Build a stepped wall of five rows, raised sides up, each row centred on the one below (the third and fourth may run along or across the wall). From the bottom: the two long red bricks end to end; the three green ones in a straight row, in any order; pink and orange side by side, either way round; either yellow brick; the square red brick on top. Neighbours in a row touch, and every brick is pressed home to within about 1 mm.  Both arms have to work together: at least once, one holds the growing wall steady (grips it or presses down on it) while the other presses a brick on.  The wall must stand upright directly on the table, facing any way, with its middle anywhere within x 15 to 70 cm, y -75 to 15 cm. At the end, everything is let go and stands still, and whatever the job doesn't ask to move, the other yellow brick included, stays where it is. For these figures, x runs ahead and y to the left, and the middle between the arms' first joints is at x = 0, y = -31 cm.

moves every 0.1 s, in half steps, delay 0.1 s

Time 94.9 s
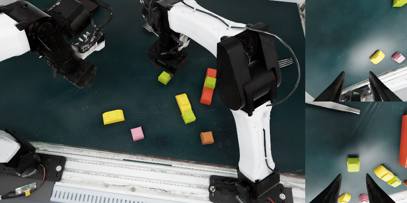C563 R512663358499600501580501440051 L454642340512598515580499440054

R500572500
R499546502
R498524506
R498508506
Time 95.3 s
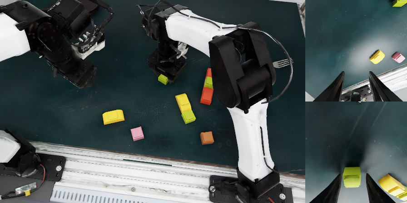C563 R513671358500600500580500440051 L454642340512598515580499440054

R499508502
R501508498
R502508496
R502506496
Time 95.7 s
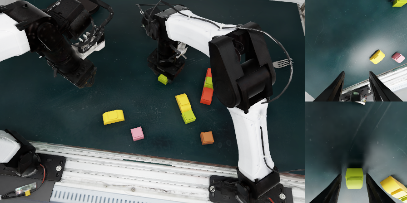C563 R512672358499600501580501440051 L454642340512598515580499440054

hold
R500498500501498498460
R500498500501498498460
R501498498501498498466
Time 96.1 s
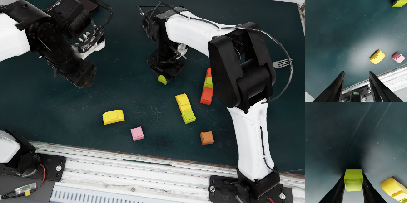C563 R512672358499600501580501440031 L454642340512598515580499440054

R501498498501500498470
R501498498501500498470
R501498498500500500470
R503486499
R503474499
R501458498
R501444498
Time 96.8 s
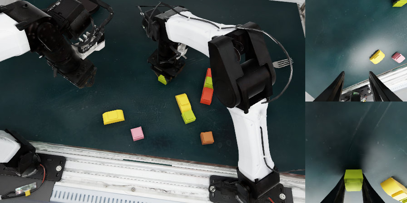C563 R513672358500600499580500440031 L454642340512598515580499440054

R498446504
R498454506
R498464504
R498468504
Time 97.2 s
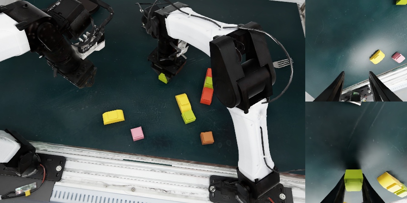C563 R513669357501600498580498440031 L454642340512598515580499440054

R497468507
R496468509506500502490
R494470508506500502490
R497476507
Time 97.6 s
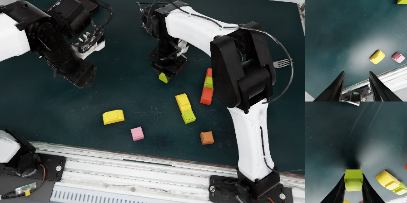C563 R513667358500600499580499440031 L454642340512598515580499440054

R499488502
hold
R501504498
R500506500
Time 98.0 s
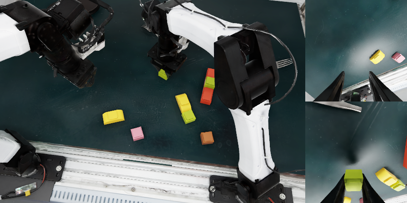C563 R512665358500600500580501440031 L454642340512598515580499440054

R500506500
R500504500
R500504500
R500504500
R502504501
R502504501
R502504501
R524448504509492504490
R551390509518486508490
R606384507515474505490
R653404503507464499490
R679474495495454491490
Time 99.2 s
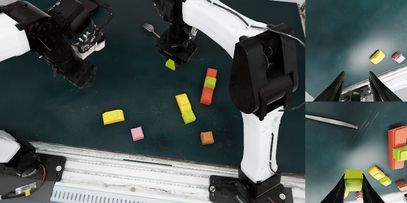C563 R524648362495599511584510446031 L454642340512598515580499440054

R681534489484446487490
R640568484482448490490
R598568490489452495490
R546560498498464499490
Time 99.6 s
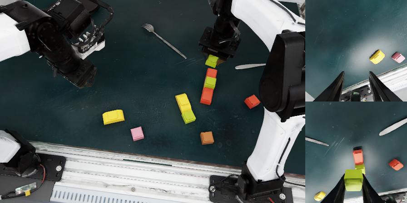C563 R553654360500600501592501460031 L454642340512598515580499440054

R511554505501472503490
R495546507503482503490
R492540503503490503490
R488540497501494503490
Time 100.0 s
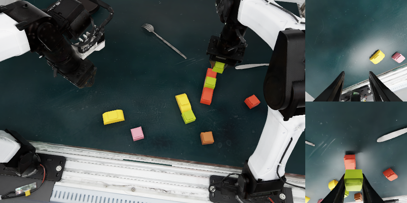C563 R555659360500600502595501469031 L454642340512598515580499440054

R487536494
R486530496
R484524497
R486522496
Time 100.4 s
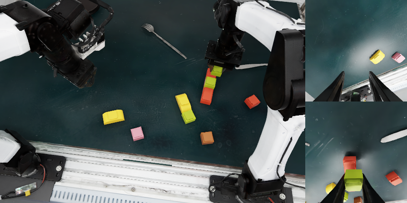C563 R554663359500600502595501470031 L454642340512598515580499440054

R486518496
R489516495
R491514496
R493514497
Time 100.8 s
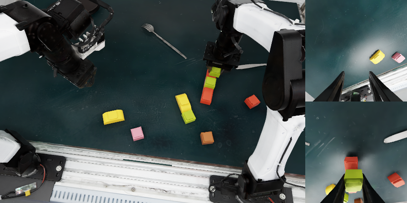C563 R553663359500600503596501471031 L454642340512598515580499440054

R493512497
R493512495
R493512495
R494508498
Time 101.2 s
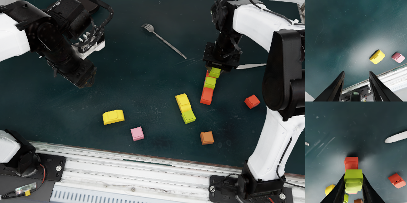C563 R553664358500600502596501471031 L454642340512598515580499440054

R496504500
R496504500
R496502498
R496502498
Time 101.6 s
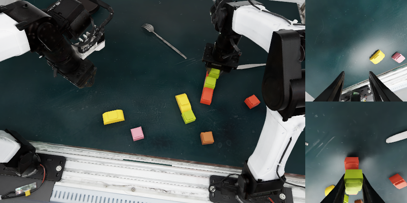C563 R553665359500600503596501471031 L454642340512598515580499440054

hold
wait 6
R498502499
R496502498
R494500498
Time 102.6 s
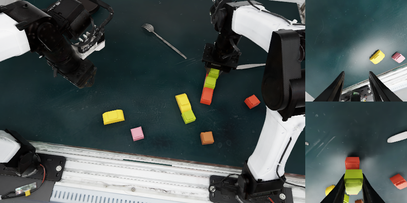C563 R552665358499600502596501471031 L454642340512598515580499440054

R494500499500498500490
R496498500
hold
hold
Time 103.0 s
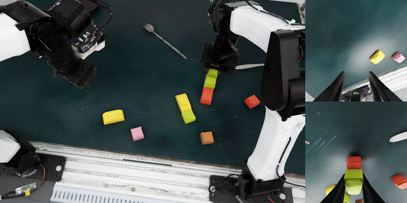C563 R551665358499600502596501472031 L454642340512598515580499440054

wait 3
R499498497
R498498495
R498500495
R500500496
R500498496
hold
R502498496
hold
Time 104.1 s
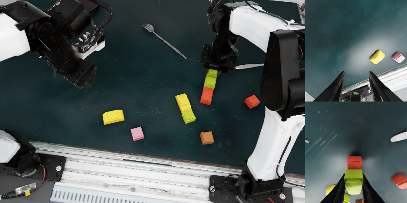C563 R551665358499600502596501472031 L454642340512598515580499440054

R501502498498500499490
R501504498
R501508498496500500490
R501510498
R502516496
R502520496494500499490
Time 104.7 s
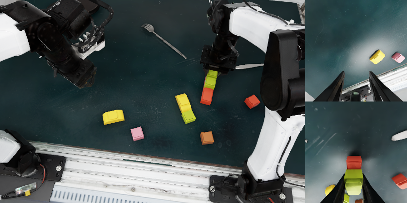C563 R551666357499600501596501472031 L454642340512598515580499440054

R502536490487500499490
R504552486482500497490
R503564482477500497490
R504580476474500495490
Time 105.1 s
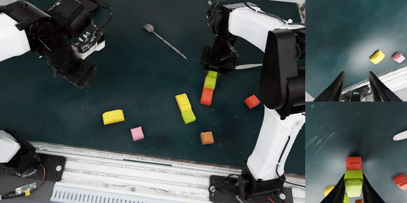C563 R551667357500600499596500472031 L454642340512598515580499440054

R504578476476500496490
R505572474477500497490
R503536484490500498490
R502502496503500499490
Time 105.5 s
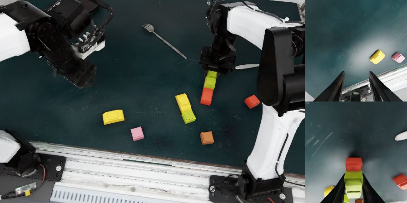C563 R551667357500600497596499472031 L454642340512598515580499440054

R502504496
R501506498
R501506498
R501506498
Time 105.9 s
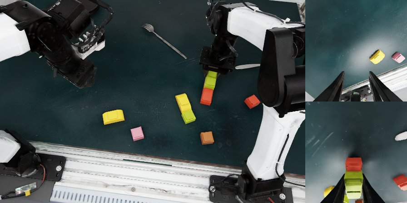C563 R551667357500600498596500472031 L454642340512598515580499440054

R501506498
R501506498
R501504498
R499504497
R501504498
R501504498
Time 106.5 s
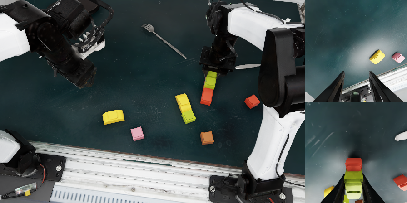C563 R551667357500600498596500472031 L454642340512598515580499440054

R501504498
R501504498
R501504498
R501498498500500500522
R500492500500500500522
R500476500500500500520
R499454506
R496386505516498503500
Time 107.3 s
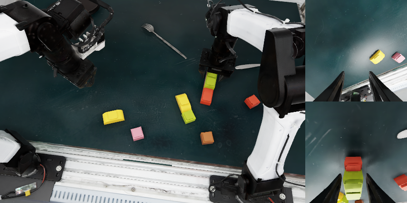C563 R551668355500600496596499472051 L454642340512598515580499440054

R491322507534494506500
R468326462534472506500
R447358420528452506500
R429444373509432500500
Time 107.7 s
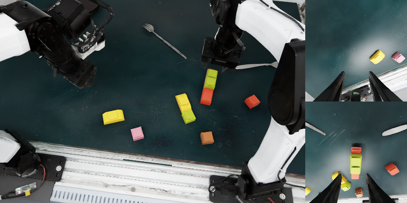C563 R546647352497599512598505481051 L454642340512598515580499440054

R424514347490422493500
R431562357482422490500
R437576379484428491500
R455560433496450498500
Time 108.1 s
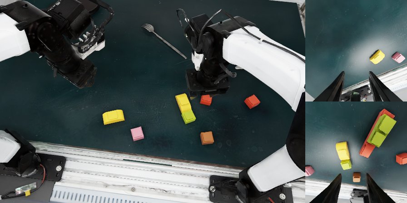C563 R535656324501600497598500522051 L454642340512598515580499440054

R469538476505470504500
R481508514513486510500
R485492524513494510500
R488484523512496507500
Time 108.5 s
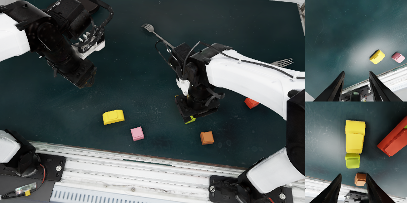C563 R532663318502600495594500533051 L454642340512598515580499440054

R492482518510496507500
R494482515508498506500
R496482514507498505500
R495482511507498505500
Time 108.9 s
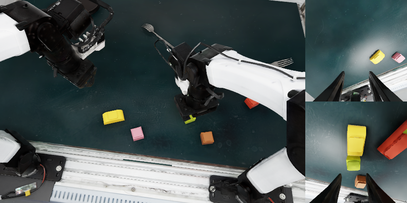C563 R531663319500600497594500534051 L454642340512598515580499440054

R495484511505498504500
R496488509
R496492509
R498494506
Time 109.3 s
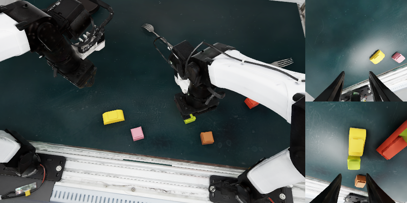C563 R531661320499600500593501536051 L454642340512598515580499440054

R501496503
hold
hold
hold
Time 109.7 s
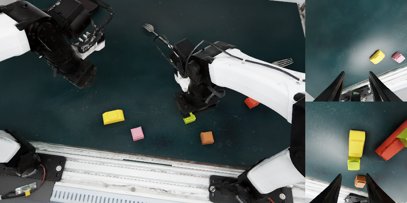C563 R531661321499600500594501535051 L454642340512598515580499440054

hold
hold
R499530497
R499558497500502500500
R499572497
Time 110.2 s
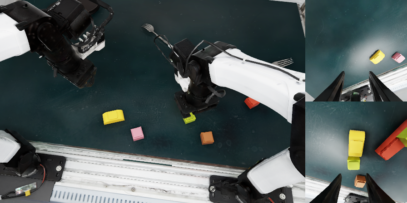C563 R531662321498600501594501535051 L454642340512598515580499440054

R501576494
R498556499
R497536501
R498524499
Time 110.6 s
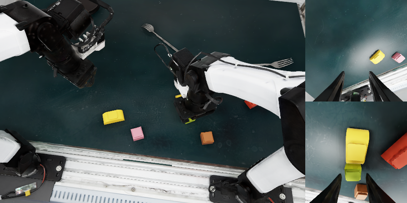C563 R531669321498600501594501535051 L454642340512598515580499440054

R500522496
R501522492
R502522490495502496500
R505520489495502496500
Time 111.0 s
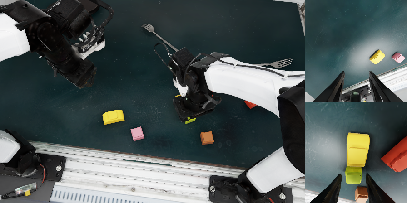C563 R530670321498600501594501535051 L454642340512598515580499440054

R506514492
R502506496498500499460
R500500500500500500460
R500500500500500500466
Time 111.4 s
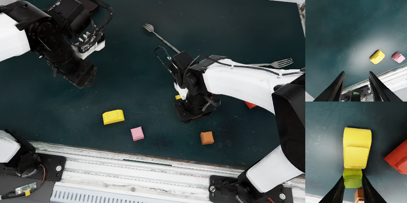C563 R531672320499600500594501534031 L454642340512598515580499440054

R500500500500500500470
R500500500500500500470
R500500500500500500470
R500486500
R500474500
R500460500
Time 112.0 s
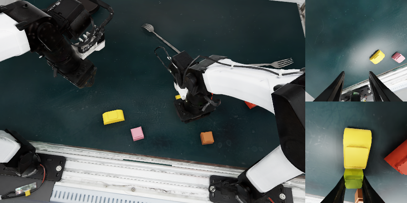C563 R531672320499600499594501534031 L454642340512598515580499440054

R497444503
R495448507
R497460503
R500474500
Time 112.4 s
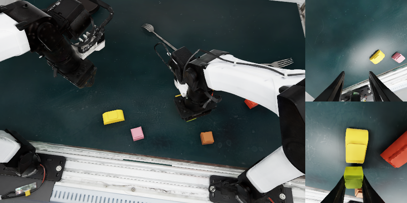C563 R531667320500600499594501534031 L454642340512598515580499440054

R500480500
R497480503
R496480505
R496482505
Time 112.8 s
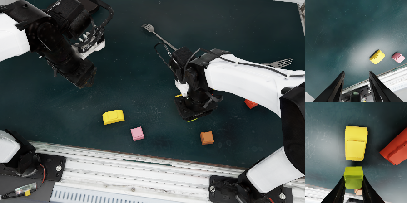C563 R531667320500600498594501534031 L454642340512598515580499440054

R496486505
R497494503
hold
hold
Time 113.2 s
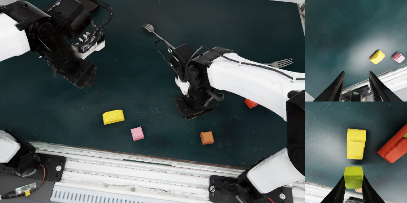C563 R531665320499600500594501534031 L454642340512598515580499440054

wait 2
R514480519500518500490
R526460535500536500490
R550456565500572500490
R574468585498600499490
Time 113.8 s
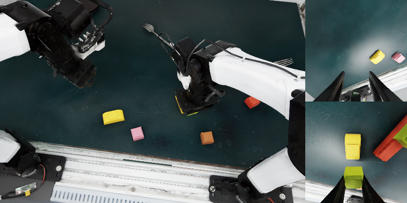C563 R533659326497600503598502520031 L454642340512598515580499440054

R572500570494596499490
R557524549492580499490
R532536522492548499490
R515536515494526498490
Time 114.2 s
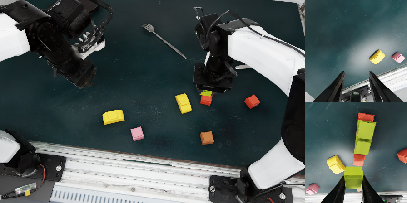C563 R543658337499600502597502477031 L454642340512598515580499440054

R508532517498512499490
R508530517
R511528514
R512526512
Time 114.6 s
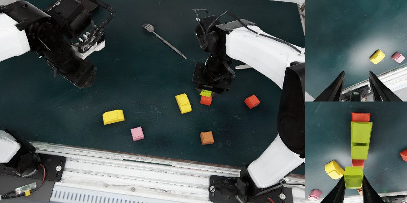C563 R543661338499600502596502473031 L454642340512598515580499440054

R512526507
R511526505
R511524500
R510522498
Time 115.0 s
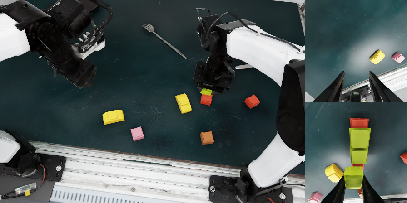C563 R543662340498600503596503472031 L454642340512598515580499440054

R510520498
R508520497
R509520495
R509518495
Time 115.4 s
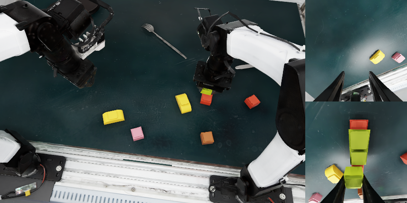C563 R544663340498600503596502472031 L454642340512598515580499440054

R505514493
R503506497
hold
hold
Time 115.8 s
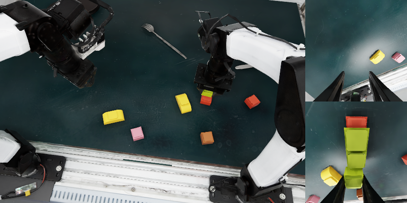C563 R545664340499600502596502472031 L454642340512598515580499440054

hold
R504500500
R509500500
R511500500
R509500500
